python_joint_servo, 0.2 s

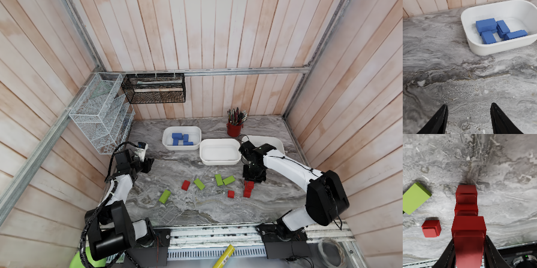R joints 27 87 61 -66 0 42, 219 -193 94, -3 -1 -100, -25 -97 1, 31. L joints 17 73 38 -9 25 22, 347 334 126, 74 -22 -64, -29 -96 0, 51. Camera -121 48 897, 63 0 -78, -3 -100 -2
right.servo_j([0.474, 1.513, 1.068, -1.146, 0.004, 0.736])
right.gripper.move(0.031)
left.servo_j([0.295, 1.278, 0.660, -0.158, 0.435, 0.393])
left.gripper.move(0.051)

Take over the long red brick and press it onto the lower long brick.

right.servo_j([0.473, 1.527, 1.061, -1.141, 0.007, 0.735])
right.gripper.move(0.000)
left.gripper.move(0.052)
